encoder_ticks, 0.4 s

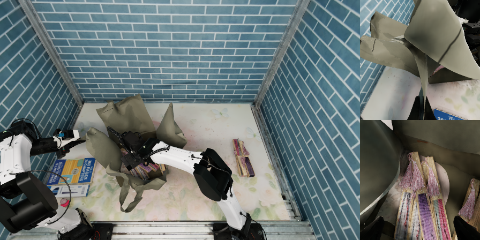R joints 59 121 99 -36 9 13, 295 138 103, 39 38 -84, 69 -73 -1, 89. L joints 35 85 75 -77 60 115, 292 330 239, 51 -70 -50, -85 -32 -42, 5. Camera -132 -58 880, 64 -1 -77, -1 -100 1
2721,3425,3176,1640,2147,2195,89,2451,3015,2904,1170,2728,3361,5

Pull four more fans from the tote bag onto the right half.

2689,3470,3175,1676,2106,2221,91,2451,3015,2904,1170,2728,3361,3
